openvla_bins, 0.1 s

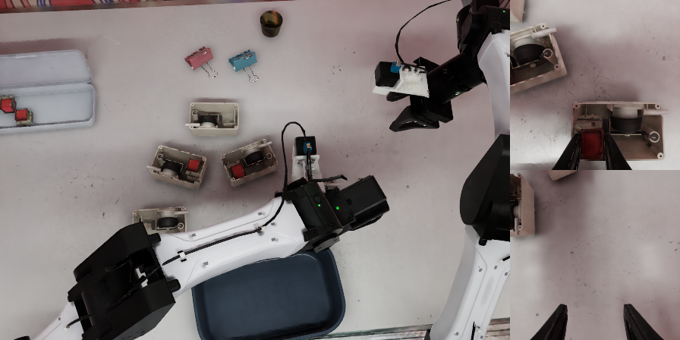R 250 -105 888, -52 32 79, 1 -92 39, 53. L 79 50 866, -4 -17 99, 100 -5 3, 20. Camera 878, 2 -38 -93

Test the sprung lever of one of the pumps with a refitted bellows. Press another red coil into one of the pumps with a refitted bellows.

128 128 128 128 128 128 145 128 128 129 128 128 128 37
